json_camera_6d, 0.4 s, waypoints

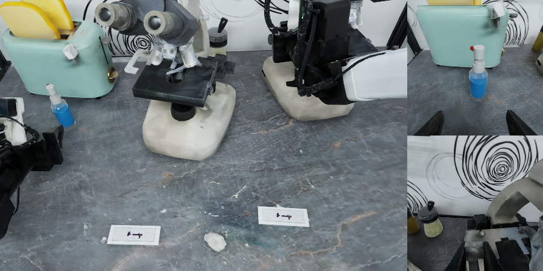R 177 -220 646, 0 -60 80, 99 -11 -8, 23. L -333 -10 653, 4 -58 82, 100 1 -4, 72. Camera 553, -2 -66 -75
{"right": {"position": [0.177, -0.220, 0.646], "rotation": [-0.134, -0.792, -0.596, 0.991, -0.108, -0.078], "gripper": 0.023}, "left": {"position": [-0.333, -0.010, 0.653], "rotation": [-0.012, -0.816, -0.578, 0.999, 0.012, -0.039], "gripper": 0.072}}

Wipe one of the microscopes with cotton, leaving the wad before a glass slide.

{"right": {"position": [0.178, -0.217, 0.649], "rotation": [-0.149, -0.807, -0.571, 0.989, -0.112, -0.099], "gripper": 0.015}, "left": {"position": [-0.333, -0.010, 0.653], "rotation": [-0.016, -0.815, -0.579, 0.999, 0.012, -0.044], "gripper": 0.072}}
